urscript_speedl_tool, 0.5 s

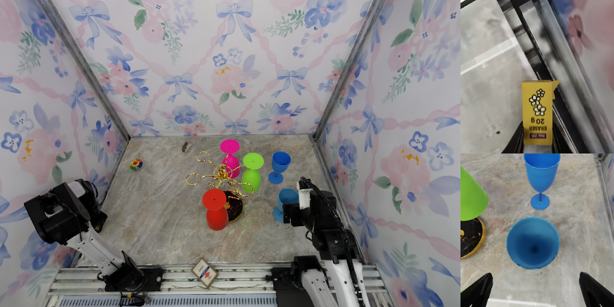R 232 670 306, -5 71 70, 100 0 8, 92. L -595 864 295, -16 94 -31, -88 0 47, 26. Camera 879, -1 77 64, 100 1 0

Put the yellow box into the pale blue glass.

speedl(in_tool([0.038, -0.007, -0.017, 0.06, 0.13, 0.00]), a=5) # right
rq_move(0) # right
speedl(in_tool([0.022, -0.003, -0.061, -0.06, -0.01, 0.03]), a=5) # left
rq_move(217) # left
